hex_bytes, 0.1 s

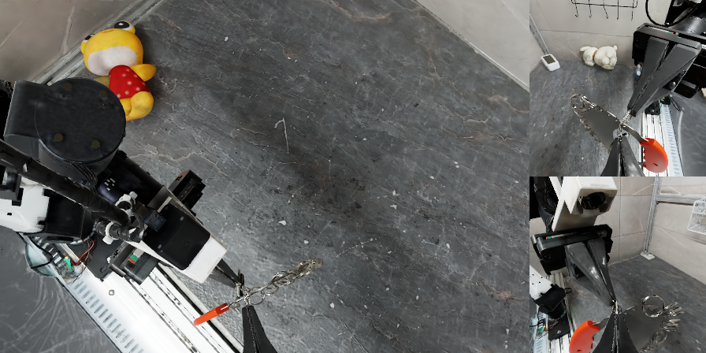R -11 397 -27, -27 15 95, 96 0 27, 1. L -37 407 16, 74 38 -56, -60 -2 -80, 3. Camera 750, 0 97 26, 100 0 0

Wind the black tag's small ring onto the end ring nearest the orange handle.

8058067FE800802843FFF8058027ED82D8287C7FFF
